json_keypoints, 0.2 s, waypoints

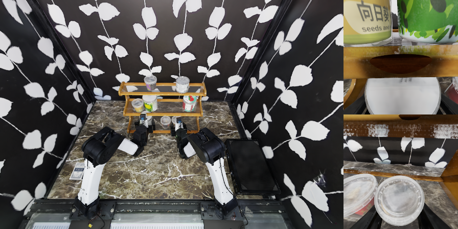R 485 -100 55, 98 14 -15, 14 -99 0, 59. L 495 105 75, 99 0 -14, 0 -100 -1, 82. Camera -54 -59 797, 64 -1 -77, 0 -100 1
{"right": {"points": [367.9, -116.8, 72.9, 479.9, -61.4, 54.8, 490.8, -139.4, 54.9]}, "left": {"points": [375.8, 105.1, 92.5, 494.5, 54.3, 74.7, 494.5, 156.3, 76.0]}}

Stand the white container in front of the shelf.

{"right": {"points": [366.7, -116.7, 84.7, 479.8, -69.0, 66.1, 488.6, -131.7, 66.5]}, "left": {"points": [374.7, 105.1, 102.4, 493.3, 61.7, 84.1, 493.3, 148.9, 85.1]}}
